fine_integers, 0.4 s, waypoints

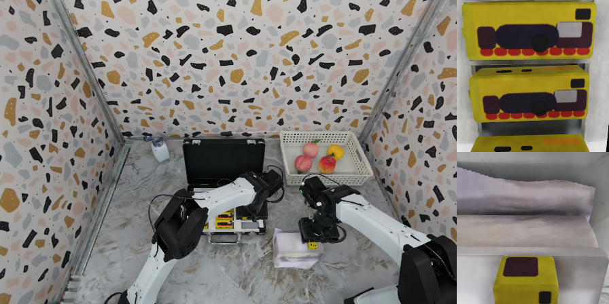R 213 -221 85, -2 0 -100, 4 -100 0, 59. L 321 -28 44, 20 1 -98, 1 -100 -1, 60. Camera -126 47 873, 67 0 -74, 1 -100 0
21272,-22114,8463,31380,567,-266,5886,32096,-2841,4445,-31139,-182,-3221,5977

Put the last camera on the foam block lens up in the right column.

21745,-21899,8152,31473,804,-52,5553,32364,-2901,4158,-31219,17,-3225,4689
